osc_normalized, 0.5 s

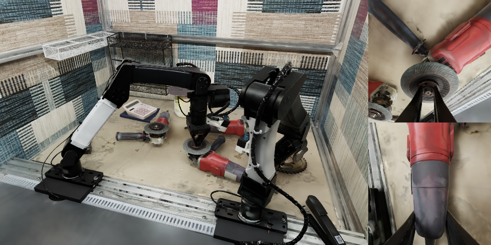R 150 -290 35, 1 54 -84, 94 -29 -18, 48. L 209 -89 102, 4 3 -100, -87 -49 -5, 20. Camera -531 -268 600, 84 26 -48, 29 -96 -1

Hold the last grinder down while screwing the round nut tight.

[0.017, 0.005, 0.029, 0.001, -0.013, -0.001, 0.22, 0.002, -0.005, 0.129, -0.049, -0.011, -0.031, 1.00]
